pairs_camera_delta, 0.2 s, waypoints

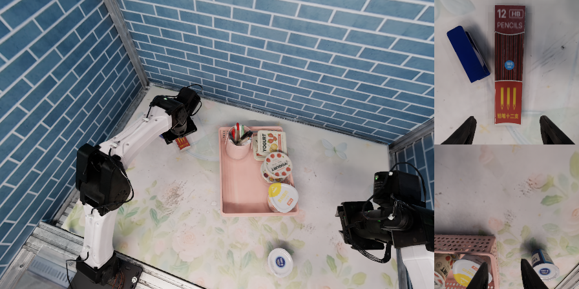R 334 213 537, 3 35 94, 2 94 -35, 36. L -150 -43 788, -16 19 97, 87 -43 23, 72. Camera 752, 0 -47 -88

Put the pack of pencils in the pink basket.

R: grip=+1 | L: position x=+2 y=+2 z=+20 rotation rx=+1.7 ry=+0.7 rz=+0.1 grip=+1
